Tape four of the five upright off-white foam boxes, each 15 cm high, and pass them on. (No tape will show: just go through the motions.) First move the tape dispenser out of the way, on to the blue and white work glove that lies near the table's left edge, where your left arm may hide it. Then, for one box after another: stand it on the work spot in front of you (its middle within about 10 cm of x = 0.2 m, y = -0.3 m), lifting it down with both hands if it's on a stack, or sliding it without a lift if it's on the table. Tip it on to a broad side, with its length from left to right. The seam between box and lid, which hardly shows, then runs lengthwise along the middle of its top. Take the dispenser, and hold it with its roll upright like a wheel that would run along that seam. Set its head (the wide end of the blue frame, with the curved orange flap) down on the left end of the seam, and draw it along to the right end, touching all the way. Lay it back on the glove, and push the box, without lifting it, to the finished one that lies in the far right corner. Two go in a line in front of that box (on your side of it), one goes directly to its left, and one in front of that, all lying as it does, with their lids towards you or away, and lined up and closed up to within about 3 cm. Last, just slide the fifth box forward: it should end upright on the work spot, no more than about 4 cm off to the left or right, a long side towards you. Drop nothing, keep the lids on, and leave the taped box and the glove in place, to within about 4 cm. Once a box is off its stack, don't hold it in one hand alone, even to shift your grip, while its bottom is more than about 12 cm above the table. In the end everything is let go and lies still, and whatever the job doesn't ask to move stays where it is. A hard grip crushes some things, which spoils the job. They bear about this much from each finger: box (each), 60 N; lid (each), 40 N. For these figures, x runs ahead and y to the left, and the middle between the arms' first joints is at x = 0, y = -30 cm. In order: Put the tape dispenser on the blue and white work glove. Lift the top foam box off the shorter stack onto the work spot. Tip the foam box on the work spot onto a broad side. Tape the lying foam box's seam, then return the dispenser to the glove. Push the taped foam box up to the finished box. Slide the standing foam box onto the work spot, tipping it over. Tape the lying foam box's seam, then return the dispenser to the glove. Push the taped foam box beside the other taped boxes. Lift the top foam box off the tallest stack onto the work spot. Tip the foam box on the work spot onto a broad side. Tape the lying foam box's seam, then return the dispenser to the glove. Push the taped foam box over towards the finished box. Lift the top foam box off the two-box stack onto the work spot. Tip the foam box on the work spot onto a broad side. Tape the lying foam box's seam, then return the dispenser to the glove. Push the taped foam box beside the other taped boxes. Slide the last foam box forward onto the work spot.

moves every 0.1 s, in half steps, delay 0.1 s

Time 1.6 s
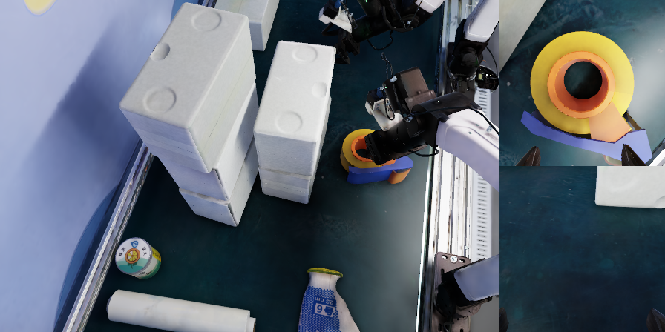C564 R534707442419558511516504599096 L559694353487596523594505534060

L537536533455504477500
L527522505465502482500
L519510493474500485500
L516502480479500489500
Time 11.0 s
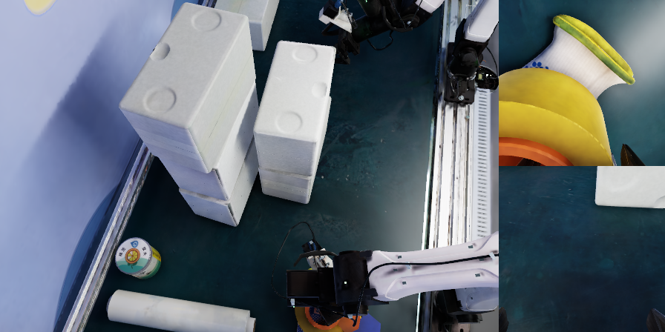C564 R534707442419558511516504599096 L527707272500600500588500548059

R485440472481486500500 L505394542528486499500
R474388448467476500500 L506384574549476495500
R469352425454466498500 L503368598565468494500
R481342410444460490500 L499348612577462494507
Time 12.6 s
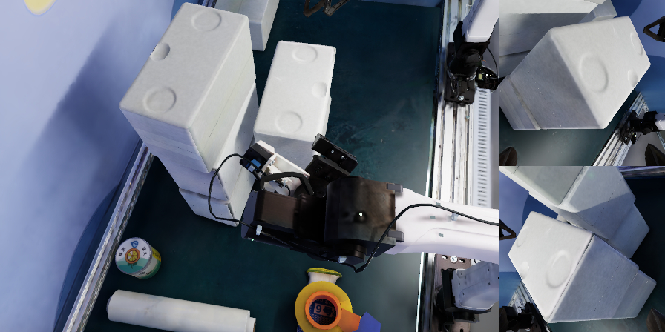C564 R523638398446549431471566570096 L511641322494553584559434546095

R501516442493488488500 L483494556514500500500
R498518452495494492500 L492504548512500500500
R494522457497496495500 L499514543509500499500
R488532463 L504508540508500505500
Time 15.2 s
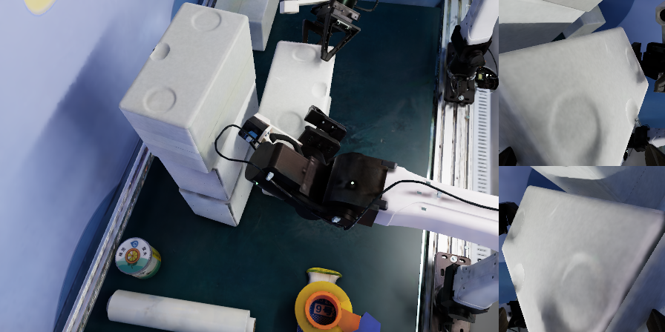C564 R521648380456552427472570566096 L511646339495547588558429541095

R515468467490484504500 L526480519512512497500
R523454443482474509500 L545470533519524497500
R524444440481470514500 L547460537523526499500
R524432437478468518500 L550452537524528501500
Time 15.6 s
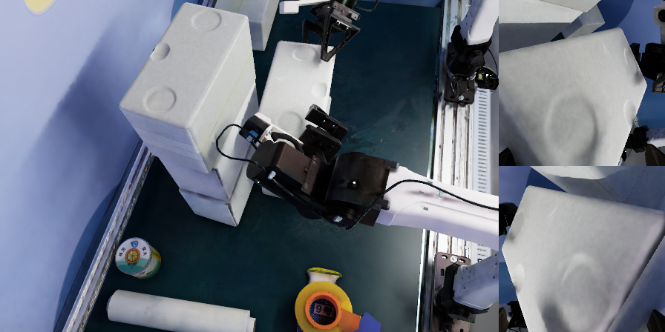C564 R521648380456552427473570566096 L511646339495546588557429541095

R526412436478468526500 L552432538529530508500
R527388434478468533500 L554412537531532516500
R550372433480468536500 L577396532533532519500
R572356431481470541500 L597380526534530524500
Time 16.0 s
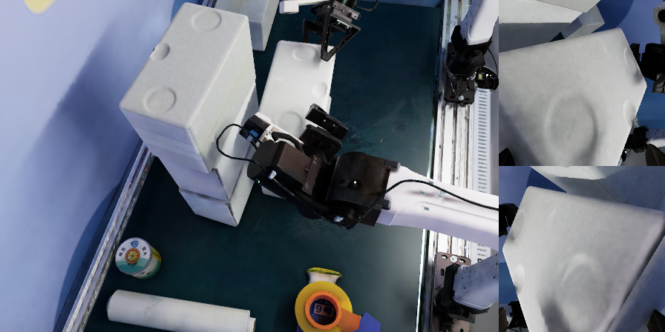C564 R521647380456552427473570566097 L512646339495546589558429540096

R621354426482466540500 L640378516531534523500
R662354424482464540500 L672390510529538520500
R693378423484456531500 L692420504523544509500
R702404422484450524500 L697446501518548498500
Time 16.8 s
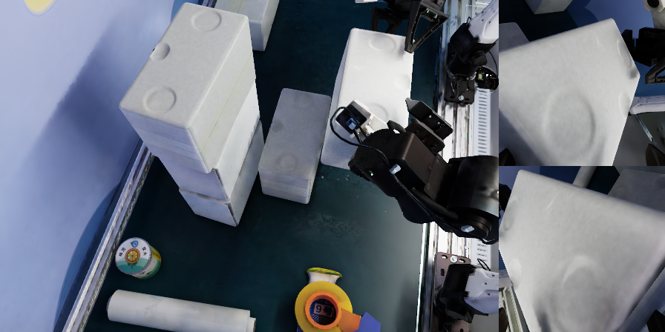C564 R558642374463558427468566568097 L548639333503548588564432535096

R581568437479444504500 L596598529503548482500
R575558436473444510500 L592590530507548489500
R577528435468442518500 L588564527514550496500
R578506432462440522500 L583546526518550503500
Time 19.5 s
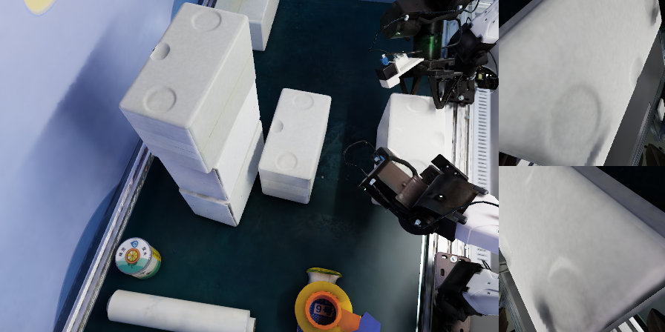C564 R586687375504571430469568567097 L577685327541568561561430537096

R564516500487474501500 L550530471502526496500
R546502497488480503500 L536514482502520496500
R532492494489486502500 L524504490504512495500
R522486493490492499500 L517496494503508493500
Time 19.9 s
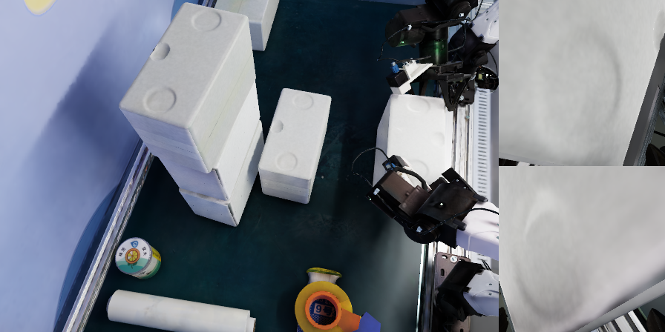C564 R593692376509570429462569562097 L582690323546568557565431531096

R520486494492494498500 L516496495500504493500
R519486497492496495500 L514496496500504493500
R519488497492496495500 L514496496499504491500
R515490498495496496500 L511496495499502491500
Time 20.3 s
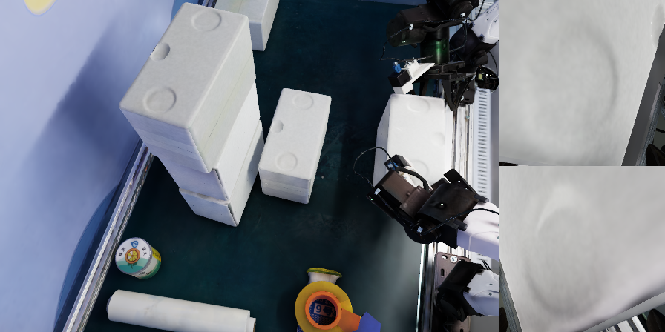C564 R593691375510568428460569560097 L582690323547568556566431529096

R511494498 L510496496500502493500
R507496500 L506498498
hold
hold
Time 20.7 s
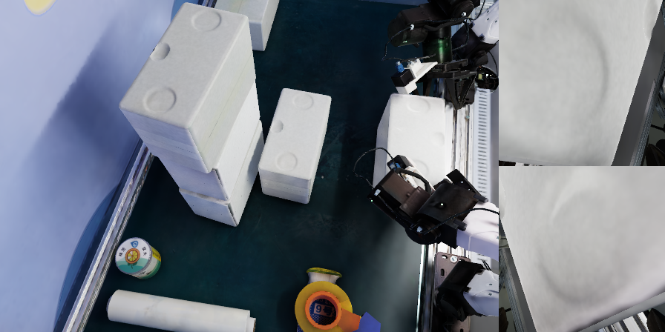C564 R595690375512567427460571558097 L584689322550566556564429528096

hold
R496498500
R496498500
R496498500
R496498500
R496498500
R496498500
R496498500
R496498500
hold
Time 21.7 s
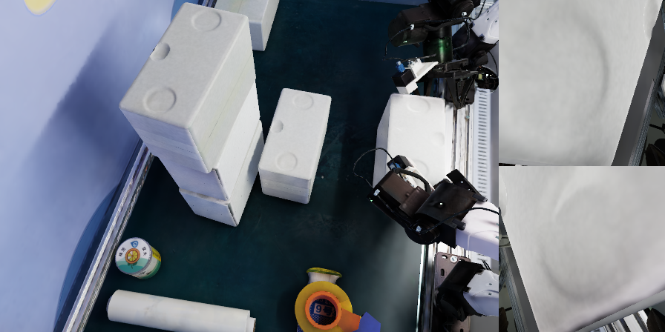C564 R595690375512567426460571558097 L584689322550566556564428528096

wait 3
R501502490500498500500 L503502505500502500500
R501504483500494500500 L507502512500506500500
R501504476500492500500 L509504518498506501500
R497504476500494500500 L510502520498506501500
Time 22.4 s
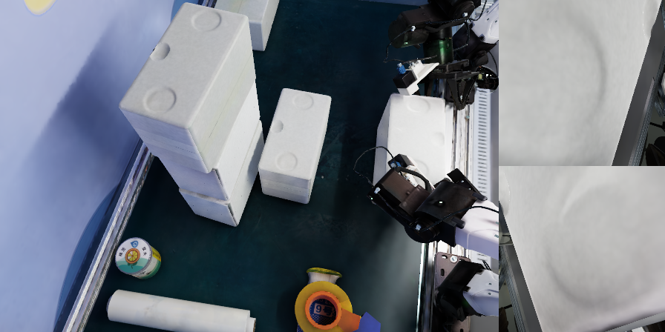C564 R596690374515567427459571557097 L585690323551566555564428526096

R493500481 L502500515
R491500489 L496500512
R487492487496500505500 L491492515507500503500
R485486484491498508500 L492486521512502504500
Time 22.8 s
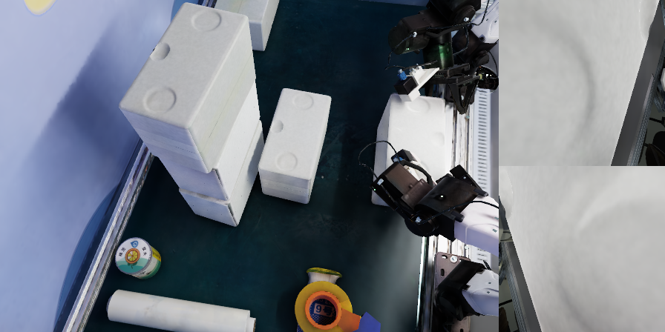C564 R596690371517566427458572556097 L586690324553566553565428525096

R480474472481494514500 L491472534525504506500
R474460462472492523500 L488458545536508508500
R467444462470492524500 L485444547538506507500
R458428460467494526500 L478428552540504508500
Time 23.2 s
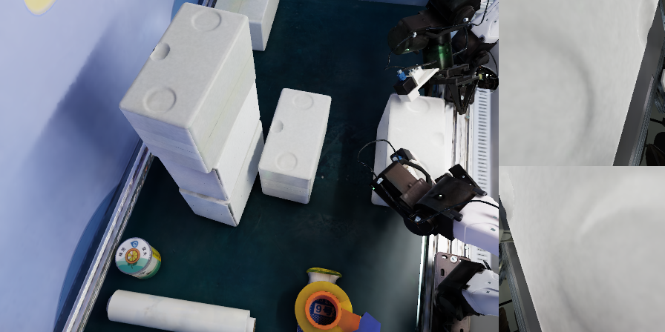C564 R596690371517566427458572556097 L586690325553566554565428524096

R436400462466500529500 L456400561543496508500
R414376465463506531500 L436372571546490509500
R389374471464514532500 L409370581545482512500
R376384472466516533500 L394378583544480513500
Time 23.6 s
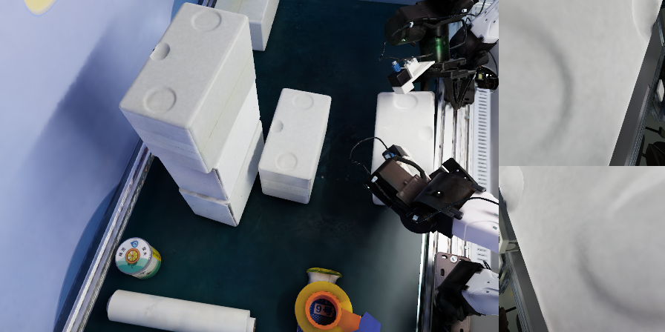C564 R590683372511567426461571559097 L580684327548566558563428530096

R370408473469514534500 L385402587543480516500
R367426473472510534500 L380418587543484516500
R384470474475504535500 L396462582541492519500
R400506473477498535500 L409496576538498523500
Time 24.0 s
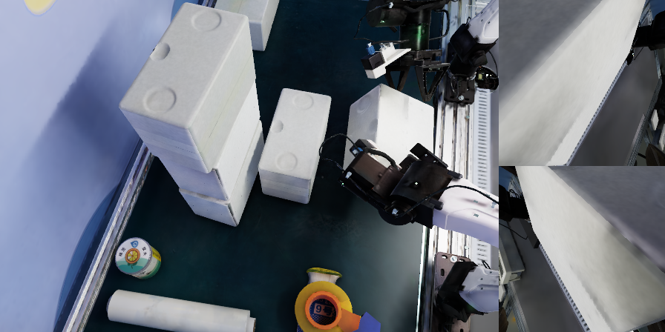C564 R573679374499568426469569565097 L565680332538567564556428541096

R415516471479494534500 L424504571539502525500
R426516469477494531500 L435508565536504520500
R440498462474490530500 L452498559533506515500
R456488459475488528500 L469488552532508513500
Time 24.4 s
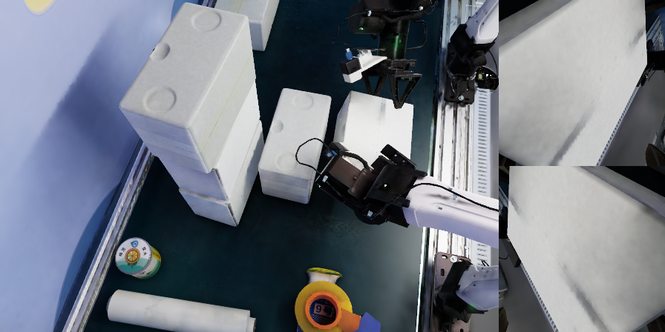C564 R563687377492571430471566569097 L553687336530568567558431544096

R466472458474486526500 L485472547532510513500
R472462456472486527500 L493462545532512510500
R475458457472486527500 L496460545532512510500
R475458457472486527500 L494460544532512510500
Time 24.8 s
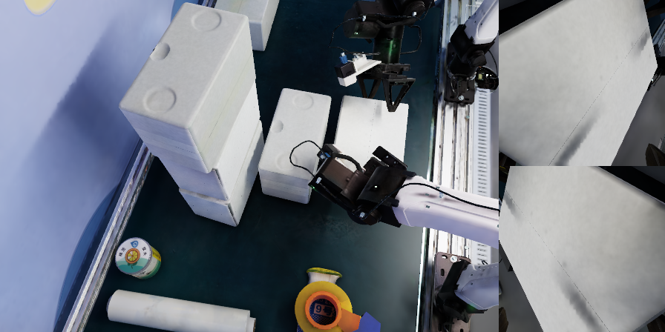C564 R561690377491571430471565570097 L551690337529568567558432545096

R475458457472486527500 L494460544532512510500
R475460457472486527500 L494460544532512510500
R475460457472486527500 L496460545532512510500
R475458457472486527500 L494460544532512510500
R484472467481490522500 L496472531523510509500
R493484481487492517500 L496484517514506510500
R502494503494500513500 L493494493506498510500
R511506529501508509500 L489502467499492510500
R512504542500512507500 L481498451495482510500
R511502552499516506500 L473492439491476508500
R507494552492518510488 L463488426477462505494
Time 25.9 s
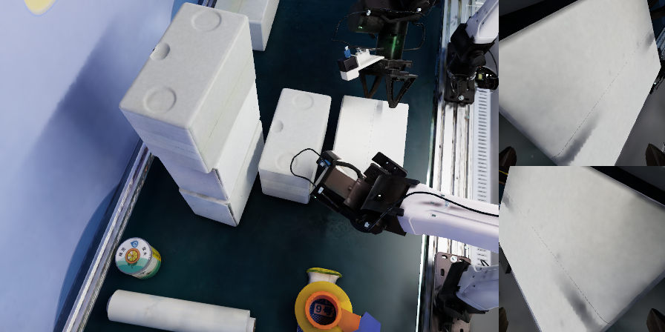C564 R562689381486571431471564571097 L549690333523569569557433547096

R507488552485518514488 L455490417464452499494
R507488548480516517471 L445500405453438489485
R505488542481514522477 L433502398447430484488
R504498528482510523466 L426508390445422480482
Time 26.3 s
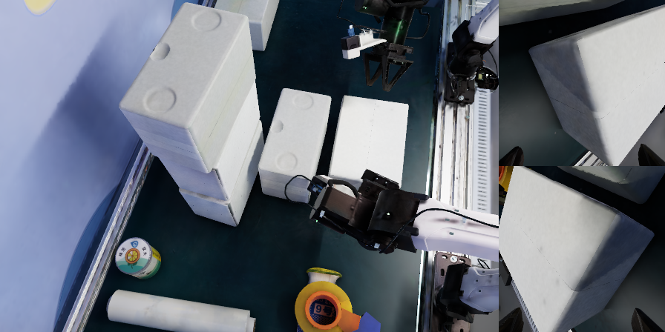C564 R562688391473566430476566571069 L542689321510578562542440568082

R502502522484510524477 L427514385443420477488
R498510515486508523466 L430522381444418474487
R494518513489506524477 L432522377444416474493
R492538503492504524476 L432520373445414476495
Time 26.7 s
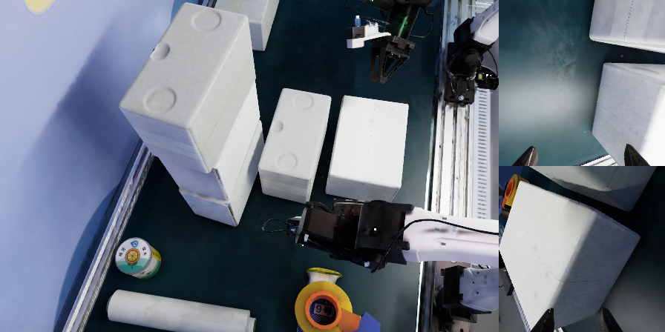C564 R563689395463558428476569568025 L531690306499590543505457590063

R491554496493502526488 L432518370444412479500
R489564483494498525495 L437522374448416481500
R485566476497496525500 L444526382451420482500
R483556473499496524500 L454528397457432484500
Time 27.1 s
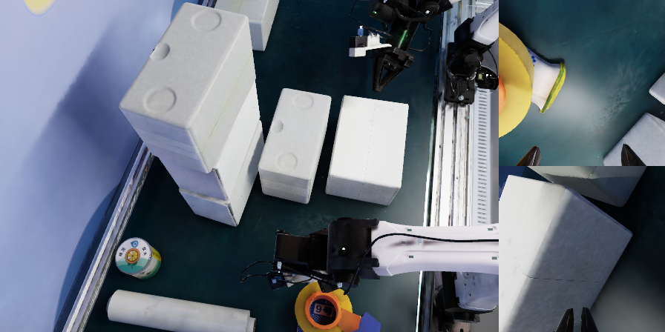C564 R564700395459554426472570566004 L520694289497598521464480591060

R486544471499496524500 L462528410461442487500
R483524480501500523500 L473520432469458491500
R483512487500502519500 L481514448475468494500
R483504496501504516500 L486504464481480500500
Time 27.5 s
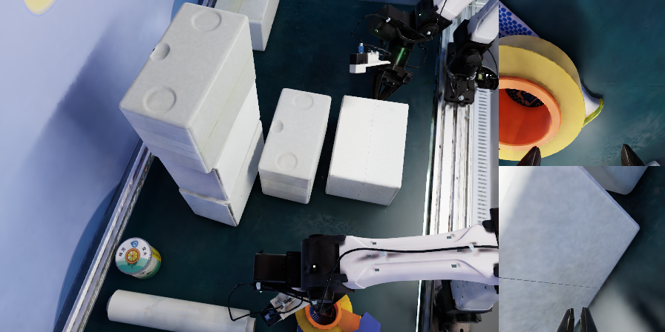C564 R564708390459550424466568564004 L515699279502600507441496580060

R488502500502504511500 L489498471485486502500
R496504500502504506500 L488494477488492503500
R498506501 L490494480489494502500
R501508502 L490494480489494502500
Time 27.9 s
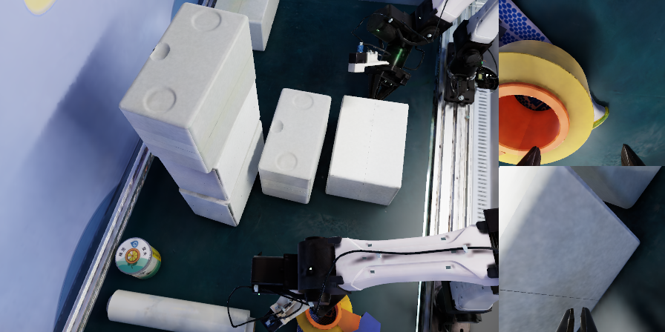C564 R562707390456548424462567564004 L515700278502600504437498578060

R503510501 L490496480489494502500
R504510500 L494496483491494501500
R500506500 L497500488493496500500
L501500494
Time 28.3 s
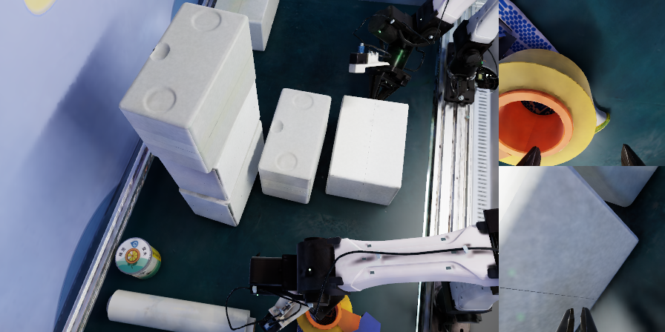C564 R562708390455548425463566565004 L514699276501600501435500576060

hold
hold
hold
hold
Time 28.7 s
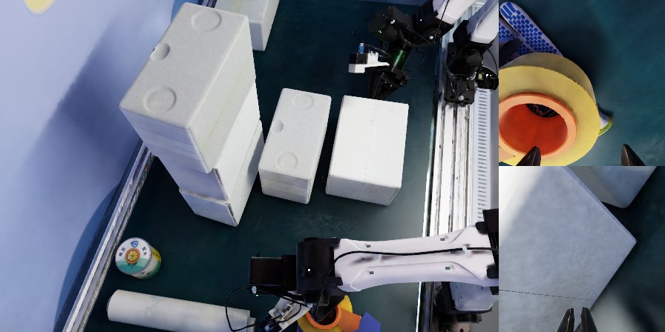C564 R562708390454548425463566565004 L514699275501600499435502576060

R501500494 L500518500
R500500488 L501536497502504499500
R495500482 L502558499
R493500478 L504576500
R491500482 L502568499
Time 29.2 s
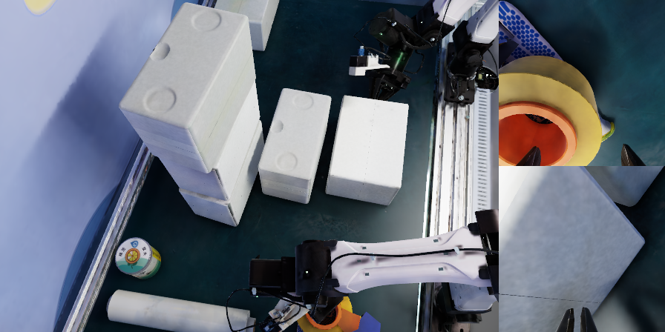C564 R562708388455548425462566565004 L514704275502600499435502576060

R490498488 L496552500
R491498496 L493530500502502506500
R493498500 L496518500
R494498502 L500512500
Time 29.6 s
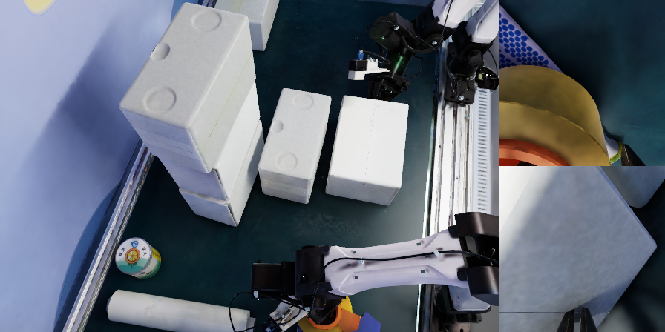C564 R561709385455548425462566565004 L514710275502600499435502576060

L503510501
L504510500
L507510500
L507508500
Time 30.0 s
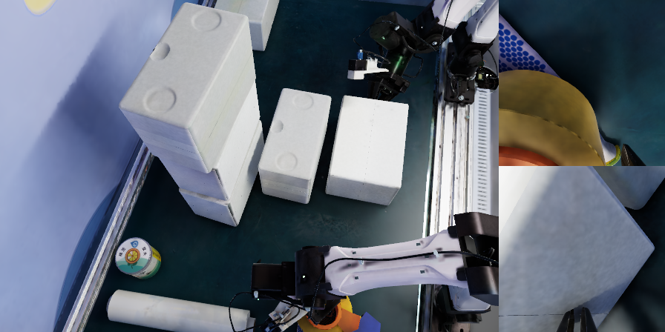C564 R561708386455548425463566565004 L513711275501600499435501576060

L504506500
hold
hold
hold
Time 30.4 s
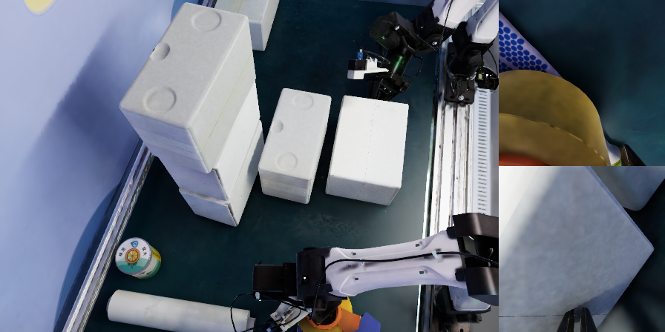C564 R561708386454548425463566565004 L514712274501600499435502576060

hold
hold
L501500502502500499460
L501500502502500499460
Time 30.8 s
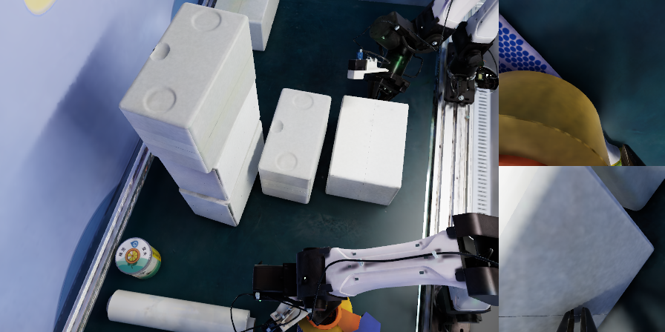C564 R561708386454548425463566565004 L514712274501600499435501576050

L501500502502500499479
L501500502499500498487
L501498502499500498487
L501498502499500498487
L498464501500500500490
L496430500499500503490
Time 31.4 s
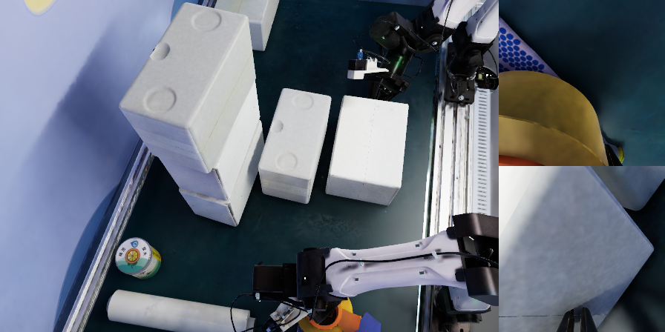C564 R561708386454548425463566565004 L514712275501600500435501576034

L496418505499500506490
L496418509499502510490
L511406529497504521490
L522394545497506528490
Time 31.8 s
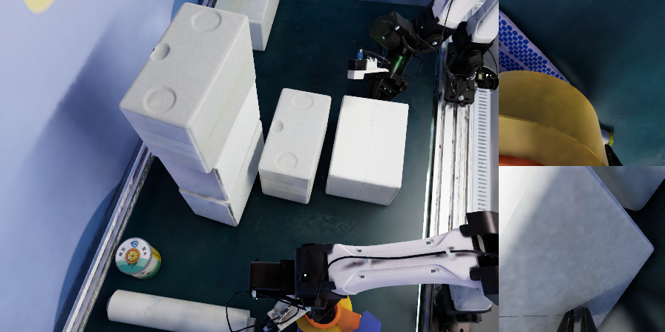C564 R561708386454548425463566565004 L513705275500600500436500577034

L533366574496508550490
L543352587498506565490
L555358591503504576490
L553368587510502583490
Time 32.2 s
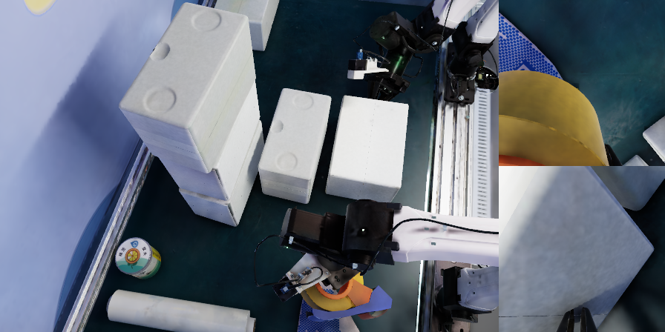C564 R561708386454548425463566565004 L519686290475597503446484583034

L542386578518500588490
L525388577525500593490
L510384579537498597490
L502374586546496599490
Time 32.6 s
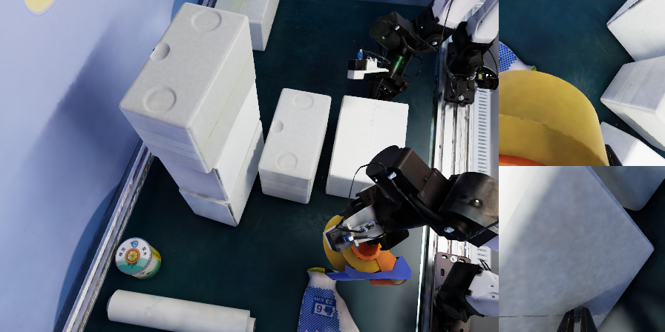C564 R561708386454548425463566565004 L533673305444581515468461587034

L506362596556494600490
L512348601566490600490
L522340595571484590490
L531334582576478580490
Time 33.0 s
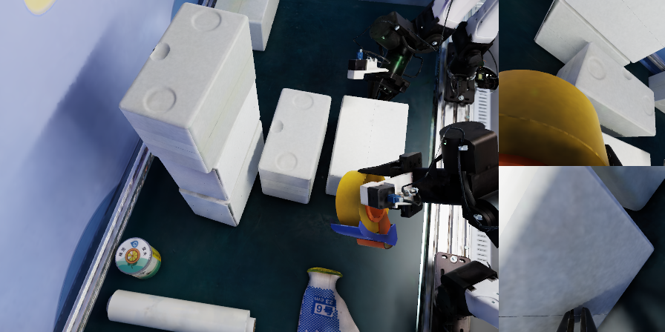C564 R561708386454548425463566565004 L540664323421549537501441581034

L529342557573474563490
L528360537566472548490
L519394514555472531490
L514420503546474521490
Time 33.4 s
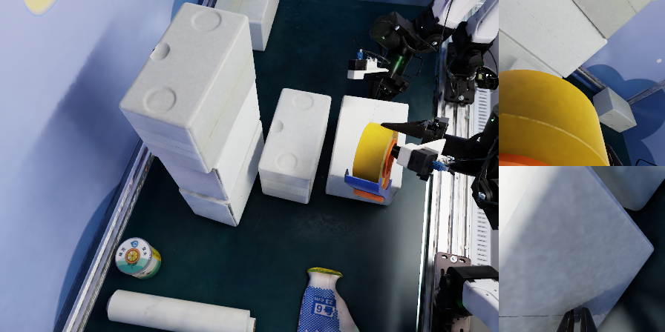C564 R561708386454548425463566565004 L548650338412515545521428566034

L508458497538480512490
L503486498530484507490
L501502497525488503490
L503502501523492502490
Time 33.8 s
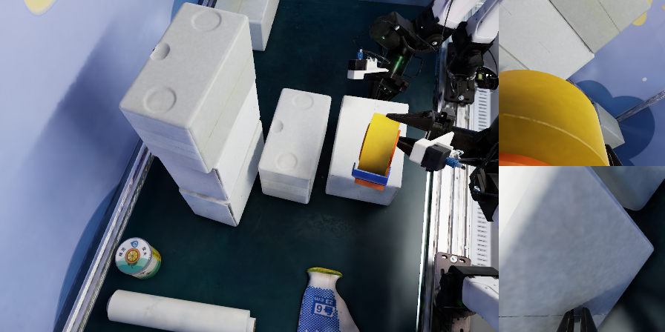C564 R561708386454548425463566565004 L550650340408505539522424561034

L503488498523494499490
L502478496523496499490
L501470494522496501490
L501472494521498499490
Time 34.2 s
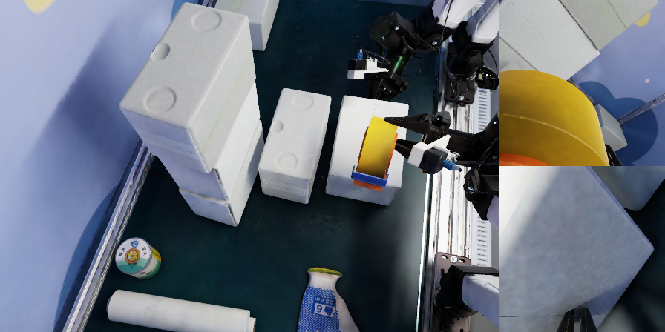C564 R561708386454548425463566565004 L550653341407504538521423560034

L501474494517498501490
L501476494516498499490
L501476494514498500490
L501476494514498500490
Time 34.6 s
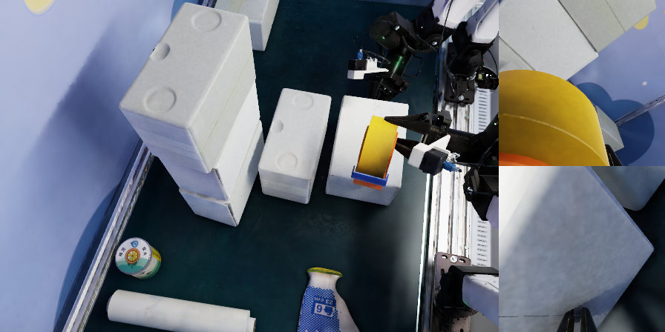C564 R561708386454548425463566565004 L550653341407503537521422558034

L501478494512498500490
L502482496510500501490
L501486497507500500490
L501488497
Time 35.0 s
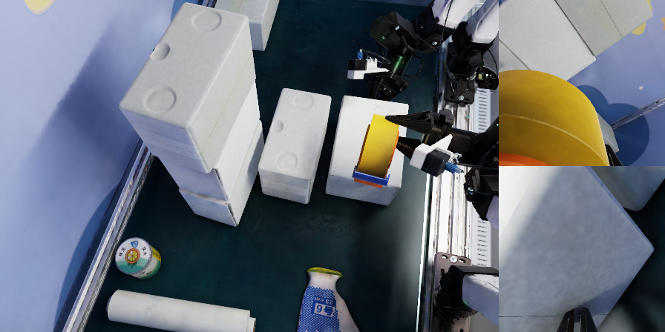C564 R561708386454548425463566565004 L550651341407501537521419555034

L501494497
hold
hold
hold
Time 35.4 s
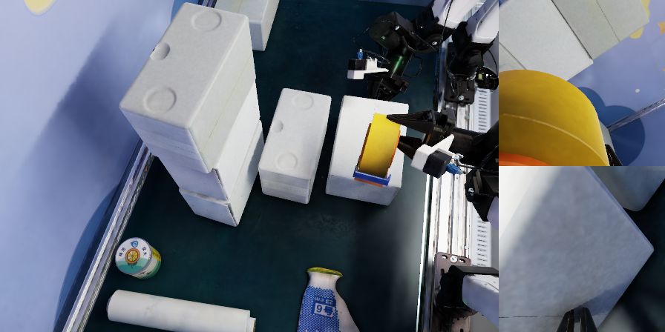C564 R561708386454548425463566565004 L550650340407501536520418553034

hold
L499510503
L499518503
L498532501
L498542501
L498552504488500500490
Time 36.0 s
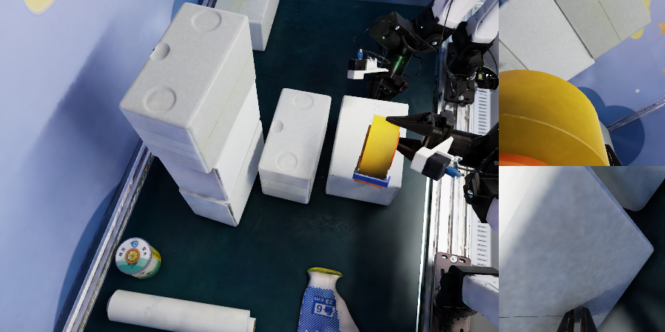C564 R561708386454548425463566565004 L550652340407500536520418553034

L498556504481500500490
L503536512492504498490
L508520524502510496490
L517518553504510495490
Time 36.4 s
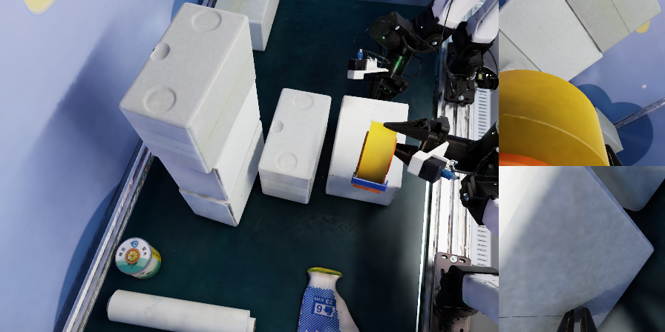C564 R561708386454548425463566565004 L550656340407502536521420556034

L525516584505510497490
L534514613507512496490
L541512628508516495490
L545516635515520493490
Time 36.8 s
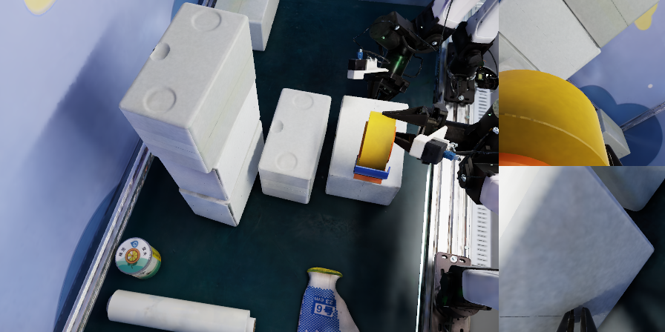C564 R561708386454548425463566565004 L551657348405502532519423561034

L549518637516522492490
L546518637516520492490
L548520635516518492490
L546524637515518493490
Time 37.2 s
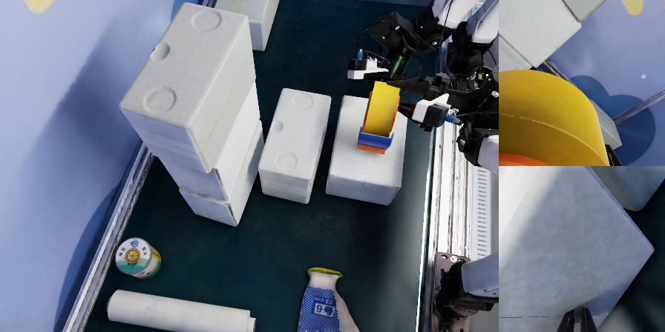C564 R561708386454548425463566565004 L556656366406502533520423560034

L547526634513518494490
L540528612510516494490
L535530594508516495490
L526532564507516496490
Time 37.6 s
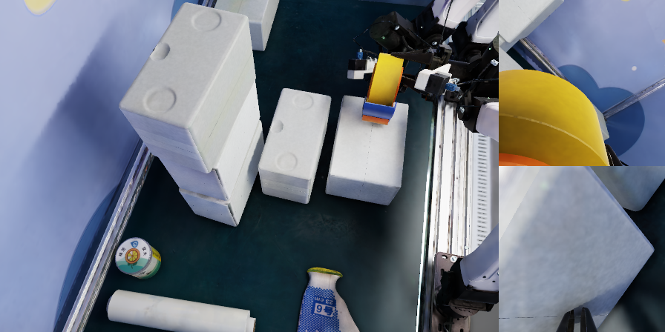C564 R561708386454548425463566565004 L560656382406501535520420557034

L521532544502514496490
L517532534501514497490
L516532533501514497490
L516532533501514497490
L516532533501514497490
